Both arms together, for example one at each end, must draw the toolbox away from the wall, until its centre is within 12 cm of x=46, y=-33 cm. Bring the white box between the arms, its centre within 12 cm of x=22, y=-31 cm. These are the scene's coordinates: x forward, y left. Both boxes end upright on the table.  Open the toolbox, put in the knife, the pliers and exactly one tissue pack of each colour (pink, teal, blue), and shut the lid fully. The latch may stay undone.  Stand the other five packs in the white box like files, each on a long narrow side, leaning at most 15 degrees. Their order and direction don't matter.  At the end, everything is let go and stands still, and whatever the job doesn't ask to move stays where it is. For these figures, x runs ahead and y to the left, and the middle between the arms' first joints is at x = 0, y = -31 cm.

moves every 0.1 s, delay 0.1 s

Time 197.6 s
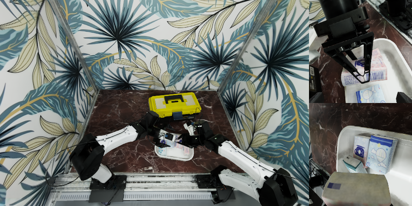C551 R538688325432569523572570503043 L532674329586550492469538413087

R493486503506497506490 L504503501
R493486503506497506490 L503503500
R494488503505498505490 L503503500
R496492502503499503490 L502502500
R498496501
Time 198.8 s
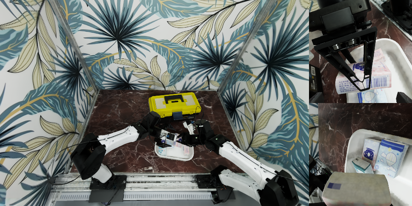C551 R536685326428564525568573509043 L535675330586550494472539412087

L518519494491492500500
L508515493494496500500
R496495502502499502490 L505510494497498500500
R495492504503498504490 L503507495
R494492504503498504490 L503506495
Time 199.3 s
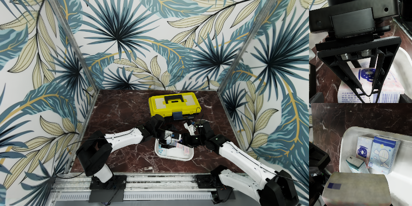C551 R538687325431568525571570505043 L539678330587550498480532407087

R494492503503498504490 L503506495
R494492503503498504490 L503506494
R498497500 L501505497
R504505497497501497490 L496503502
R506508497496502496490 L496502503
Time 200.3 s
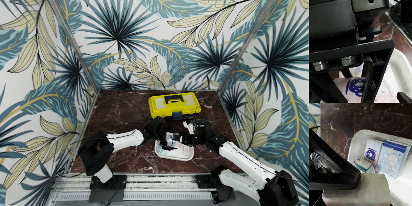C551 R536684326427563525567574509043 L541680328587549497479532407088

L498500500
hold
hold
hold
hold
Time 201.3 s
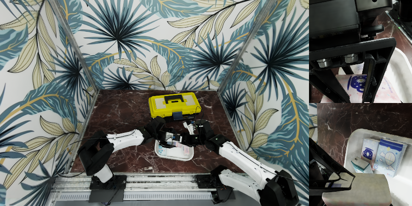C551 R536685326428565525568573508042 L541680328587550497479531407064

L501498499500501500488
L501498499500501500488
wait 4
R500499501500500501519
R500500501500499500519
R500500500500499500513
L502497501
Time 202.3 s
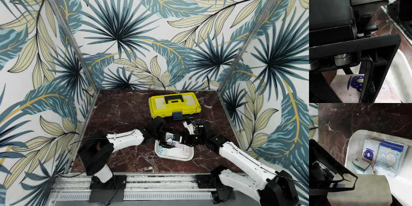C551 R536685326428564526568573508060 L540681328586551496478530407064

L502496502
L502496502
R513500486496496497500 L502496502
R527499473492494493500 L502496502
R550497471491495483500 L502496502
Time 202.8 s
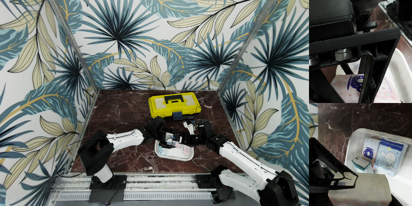C551 R538684325428565525569572509060 L540681328586551496478529407064

R565498471491495474500 L502497502
R579506480491498461500 L493514500495494513490
R588515486490499451500 L485529497490489527490
R588517493490501448500 L484534494487485539490
R588514499492503449500 L483538489485483548490
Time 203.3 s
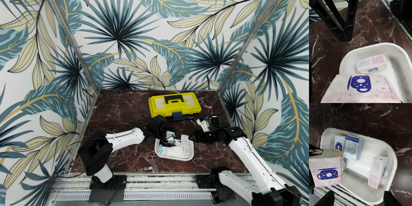C551 R564679326460588525591540505060 L541680330580560500481525405064

R576511500493504456500 L484540483484484552490
R566506500494504463500 L481540481483485553490
R545506497494504475500 L484535483485487546490
R530506495494504484500 L488529486488489538490
R517505492495503491500 L495523490492493526490
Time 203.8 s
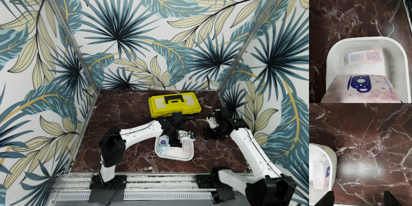C551 R583681330496597524600504500060 L549685329548588498486505401064

R511504492495502494500 L502517493495497517490
R509504492495502495500 L497516494497498512490
R508504492495502496500 L493517494497498511490
R507503492495502496500 L488519492497498511490
R506503493496501497500 L489519493497499510490
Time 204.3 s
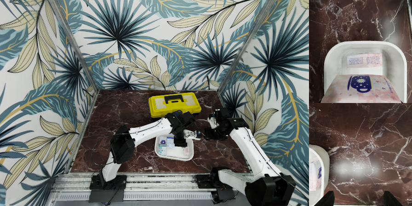C551 R585682329500597522600501500060 L552685329542591497488502401064

R504501495497501498500 L490519493498499509490
R502501497 L491519494498499509490
L492516494498499508490
L494512496499499505490
L496505499
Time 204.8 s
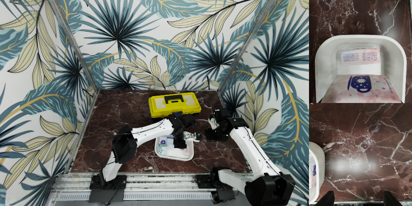C551 R586682327502598519600498499060 L550689327536593496488500401064

hold
hold
hold
hold
L500498500
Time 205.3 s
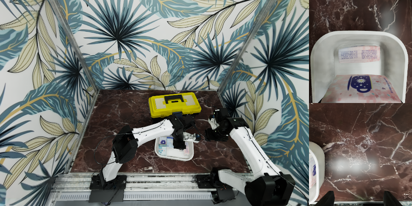C551 R586682327502598519600498499060 L549690327534594496489499401064

L501497500
L502496501
L502495501
L502495501
L502495501
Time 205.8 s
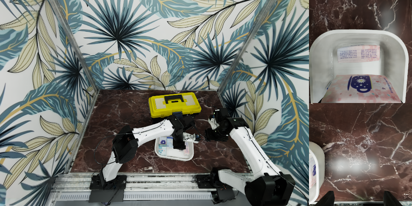C551 R586682327502598519600498499060 L549691327533594495489499401064

L501495501
L501496500
L509507505501501497490
L516519509503502494490
L515533508502502495490
L509547504501502498490
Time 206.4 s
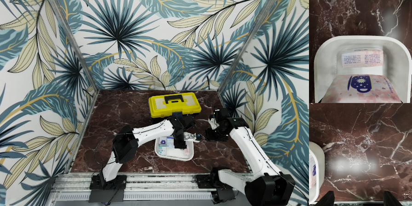C551 R586682327502598519600498499060 L552692328537593497489502401064

L505548501499502501490
L504547499498502502490
L502540498498502504490
L500534495497502505490
L499526496497502504490
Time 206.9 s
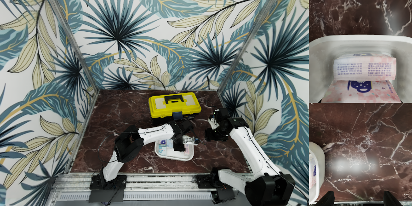C551 R586682328502598519600498499060 L553703329538593497489502401064

L498522496498502504490
L498520496498502503525
L498519496498502503525
L498519495498502504517
L497518496498502504500
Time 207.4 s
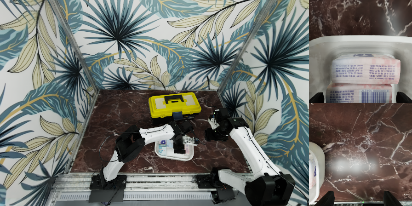C551 R586682328502598519600498499060 L553705329537593497489502401087

L497517496498501504500
L498511497498501502500
L492492494497501504500
L486475492496501505500
L492455494497502501500
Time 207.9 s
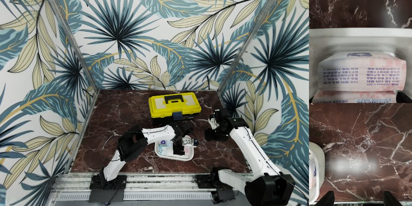C551 R586682328502598519600498499060 L551709327533594495487499401087

L501438498499503494500
R489502506504507501493 L494431504501504481500
R479503512507513502493 L482430508502504471500
R456506516510516504500 L455440507499504468500
R441509516511517505500 L441451511498503468500
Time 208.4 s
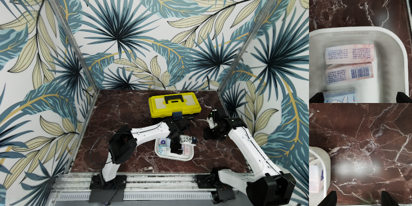C551 R579682330501597525600501493054 L543692325546588490483497402087

R431512514511516506500 L434461507497503469500
R430512515511516506500 L433466502496503471500
R431513514511515506500 L442469501498502474500
R430512514511513506500 L450472503500501477500
R432511514510509506500 L464479507501499484500
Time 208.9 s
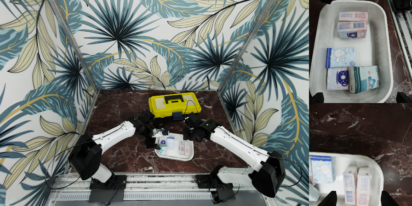C551 R551688332498595532599506488054 L514684330568572488488495401087

R433509514510505507500 L473486510501497489500
R453518512508503505500 L486489505501498493500
R472529509507502503500 L493490499500500496500
R494529504504502499500 L498489496501501496500
R508529498501502495500 L499488497501501496500
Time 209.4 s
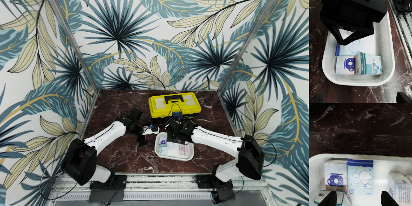C551 R531697334493593537598512487054 L506682333574566491491496400087

R509517498501501496500 L499488497501500497500
R506509500501500497500 L499489498501500497500
R505505501502500497500 L498491498
R505504501502500497500 L499494499
R505504500502500497500 L499498500
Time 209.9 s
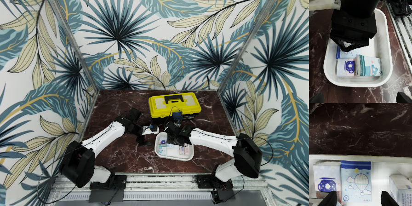C551 R531701334495593536598511486054 L505679333576564491490498400087

R506504500501500497500
R505504500501500497500
R504503499
R502502499
R501502499
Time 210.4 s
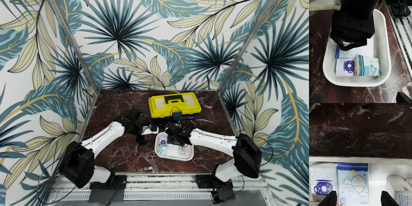C551 R533702334497593537599509486054 L505679332576564491490497401087

hold
hold
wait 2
R491512504501498502500
R482524508503497505500
R483530508502497504500
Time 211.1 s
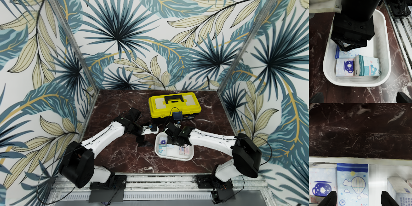C551 R532706334497593538599509487054 L505679332576564491490497401087

R487527508502497503500
R492518507501498502500
R497515504499499501500
R501513501
R504511499497499498500
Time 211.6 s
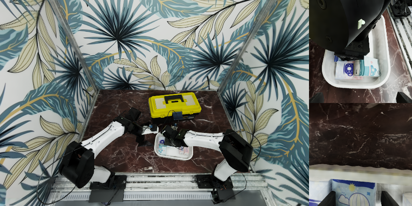C551 R528713336494592540599511489054 L505679333576564491490497400087

R505511496497499497500
R506511495496499497500
R507510495496499497500
R508510495496500497500
R507510494496500497500
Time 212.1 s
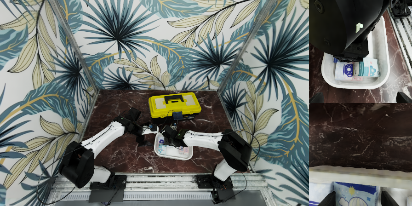C551 R528714337494591540599511489054 L505679333576564491490497400087

R506507495497500498500
R503501496
R501499497
R501499497
R501499497
R501499497
R501499497
R501499498
R500499499
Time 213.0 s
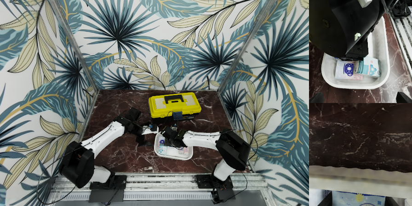C551 R529716336496592538599509489054 L505679333576564491490497400087

hold
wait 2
R499498501
R499498501
R499499501500500500479
R498499501500500500479
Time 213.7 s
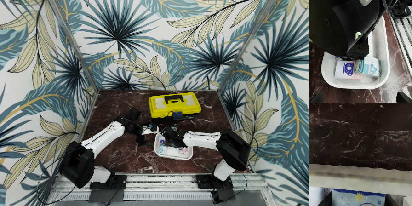C551 R530716335496593537599508489046 L505679333576564491490497400087

R500498500500500500487
R501498500500500499489
R505488496499500497489
R508478493498500496489
R508465493498501496490
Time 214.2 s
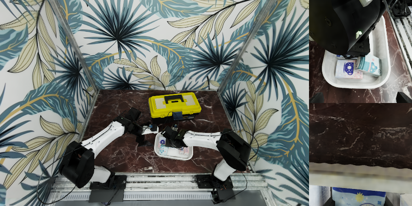C551 R532715334499594535599506489044 L505679333576564491490497400087

R504455497
R489444504503500506490
R478437508506499511490
R468440510508498527490
R463445509509497541490
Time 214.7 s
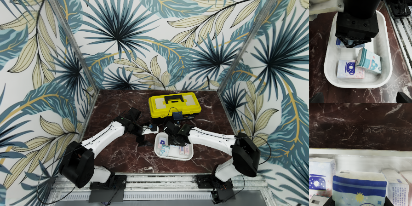C551 R531698332495594532599509489044 L505679333576564491490497400087

R471452505509496551490 L511495505499496501500
R475455505510496556490 L523489510498491502500
R480456504511496556490 L543478510499490501500
R481453504512496556490 L558471507500491500500
R485456506513498550490 L560480503501495498500
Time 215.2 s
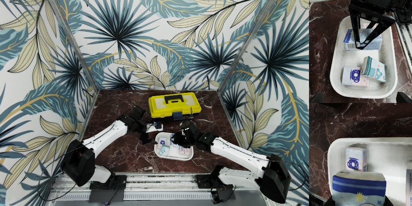C551 R532690328450579535582557488044 L513674335576565494494498400087

R490459508513500544490 L555492501501497497500
R495471509511501530490 L535509496499499500500
R499480510510502519490 L521515492497500502500
R496479512510501512490 L510508495
R493477512510501509490 L506502497
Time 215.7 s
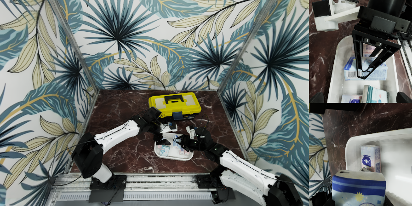C551 R535690326429558540557581485044 L530674333576565493493498400087

R492474513510500508490 L504500498
R492475512510501508490 L504500498
R493476512510500507490 L504500498
R493476512510501507490 L503500498
R494479511509500506490 L503500498
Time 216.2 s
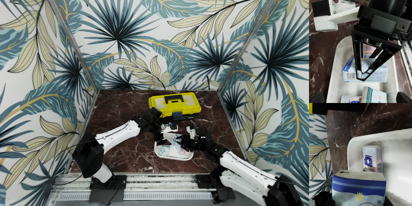C551 R534689327427555541555582486044 L531674333576565493494497400087

R495482510508500505490
R496486508506500504490
R497490505504500503490
R498493503503500501490
R499496502
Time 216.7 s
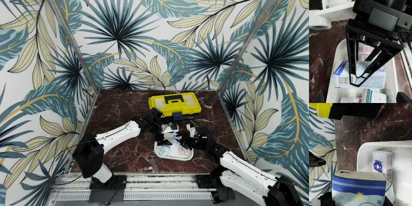C551 R533685329425549544551586492044 L531674333576565494494497400087

R500498501
R500498501
hold
hold
hold
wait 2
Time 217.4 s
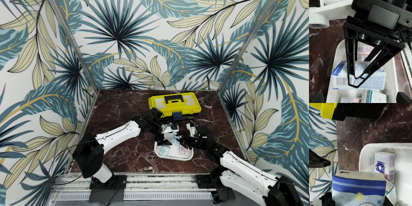C551 R533684329424548545550586493043 L531674333576565494494497400087

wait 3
L510506504502500499500
L521511508503499498500
L523516504502500499500
L519516500500501500500
L511507500
L505501502
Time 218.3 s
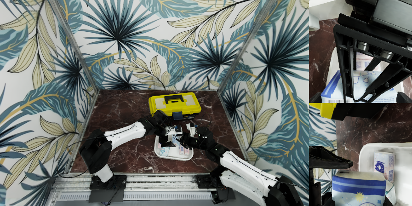C551 R533684329425548544551586493043 L537680332575565492492498400087

L502497503
L501497503
L501498502
L501498502
L501498502
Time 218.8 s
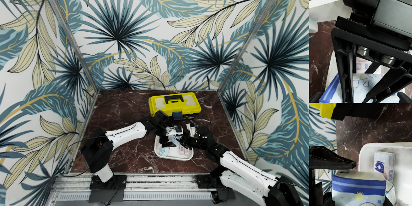C551 R533684329425548544551586493043 L538680332576565492492498400087

L500499502
hold
L500499501500500500463
L500499501500500500463
L500499501500500500480
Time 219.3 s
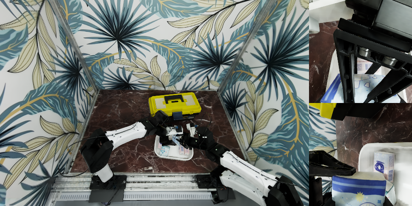C551 R533684329425548544551586493043 L538680332576564493492498400066

L500499500500500500489
L500499500500500500489
L500499500500500500489
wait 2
R500500500500500500518
R500500500500500500518
R500500500500500500513
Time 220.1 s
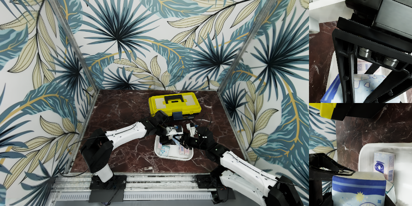C551 R533684329425548544551586493053 L538680332576564493492498400062

hold
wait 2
R511505483495496497500
R523510466490492493500
R541508465491490483500
R552508468491489474500
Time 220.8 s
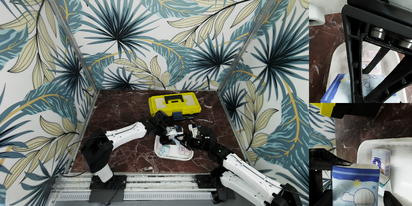C551 R537682326425550544553585493060 L538680332576564493492498400062

R559515475487489462500 L491513497500500513490
R562523475483488454500 L481525494500499527490
R562525479481488450500 L478529491501500538490
R564522484483489450500 L477532486501501545490
R563514490486491452500 L485526486502502539490
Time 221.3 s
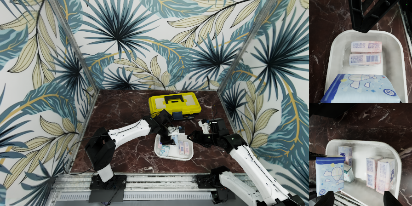C551 R560680326458584533588547493060 L538684332557582495493498400062

R562510494487492453500 L491521488502503532490
R551506496489493460500 L497514492502503521490
R542506497490494467500 L504508495501503512490
R528507496492497478500 L500506496501502507490
R515506495493498487500 L497506496500501505490
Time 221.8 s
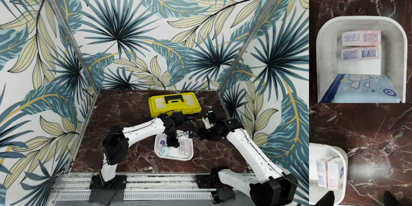C551 R575681329494597525600507496060 L542688330538592496490500401062

R508505493494499493500 L494507496499501504490
R505505493495499495500 L495507497499501504490
R504505492495499497500 L496506497499501503490
R503505491495500497500 L496506497499501503490
R502505491495500497500 L498506498
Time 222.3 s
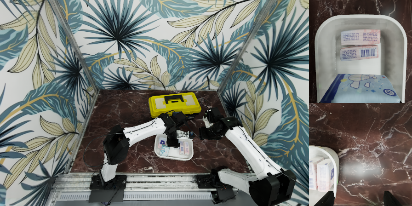C551 R577681330500597524600500498060 L541688329536593496489500401062

R502505491495500498500 L498505498
R502505493495500498500 L499503498
R502504495496501499500
R502503497
R501501498
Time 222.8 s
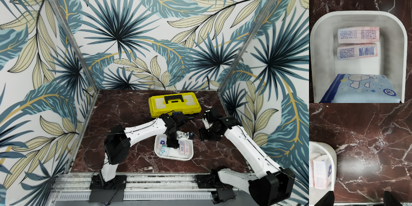C551 R578682328502598520600498499060 L541689329534594495489499401062

hold
hold
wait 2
L504513501501500506490
L509525503502500512490
L514537506503499508490
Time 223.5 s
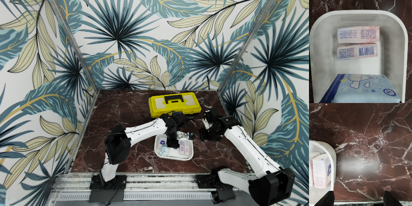C551 R578682328502598519600498498060 L542692329531595496488499401062

L514543508504498502490
L506538506503497500490
L506532505502497499490
L505526502500497500490
L502522499499498501490
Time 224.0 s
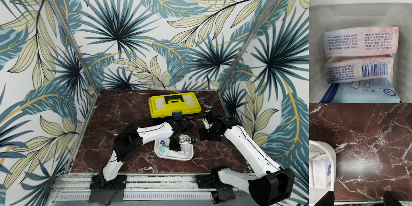C551 R578682328502598519600498498060 L545705329526597497487501401062

L500515498
L500510499
L500507499499498500527
L500506500499498501527
L500506499499498501518
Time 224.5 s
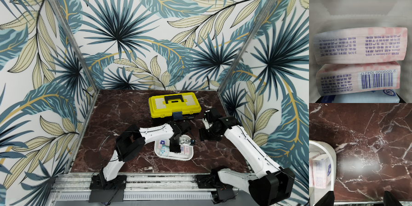C551 R578682328502598519600498498060 L545709329525597497487500401078

L499506499
L499504499
L500503500
L492488496498500503500
L485473492497500506500
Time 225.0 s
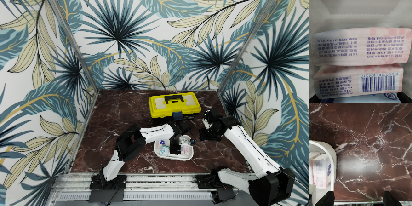C551 R578682328502598519600498498060 L545710329525597497489500401088

L492453495498502499500
L502435499500503491500
R488503499499507501500 L495428506504505472500
R476504498499515502500 L483425512507506457500
R452507494497519504500 L452437508505506453500
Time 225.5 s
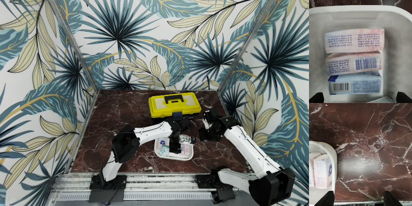C551 R576682327502598519600499496060 L542698327532595495487499401088

R437510493496522505500 L439446508504506452500
R426510491495521506500 L434456501503507453500
R423507493495521506500 L431462494502508454500
R422505493495520506500 L439466496503506459500
R421506490494519506500 L446470499505504464500
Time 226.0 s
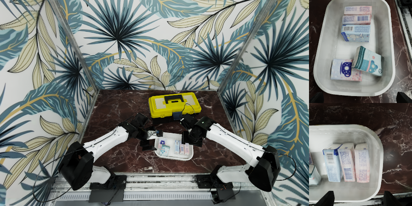C551 R549687322501599511598501482060 L507685330572569497495501400088

R423508489494516506500 L462476505506501475500
R425508488494514506500 L469484507505498484500
R439514494497509505500 L485486502505500490500
R452519498499504504500 L495488496504502493500
R477521498499502500500 L501489493503503494500
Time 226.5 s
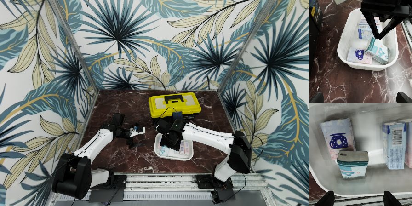C551 R520692319496600506595505471060 L490680335585552505503504400088

R492520497498502498500 L501489494503503495500
R499512498 L501489495503503495500
R501509497498500498500 L501489495503502496500
R501507497 L500491496502502496500
R501506497 L500494498
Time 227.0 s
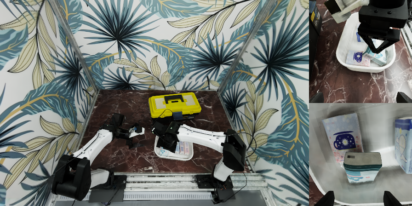C551 R517696318496600506595506469060 L490679334587549504501506400088

R501506497498500497500
R501506497498500497500
R502506497498500497500
R501503498
R501501498
